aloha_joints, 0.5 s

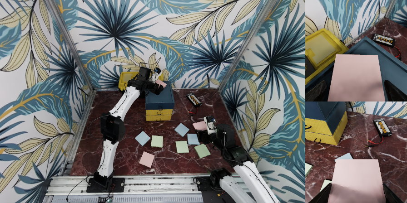R joints 13 37 34 -33 -1 -1, 248 -245 178, 78 20 -60, 25 -97 0, 75. L joints -24 128 132 -41 15 11, 542 14 245, 58 -55 -61, -68 -73 1, 93. Camera -101 67 882, 62 -3 -78, -2 -100 2
[-0.421, 2.239, 2.302, -0.713, 0.261, 0.186, 0.99, 0.232, 0.643, 0.598, -0.573, -0.014, -0.024, 0.80]

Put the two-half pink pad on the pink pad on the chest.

[-0.419, 1.982, 2.095, -0.750, 0.247, 0.180, 1.00, 0.248, 1.232, 1.233, -0.612, -0.188, -0.151, 0.68]
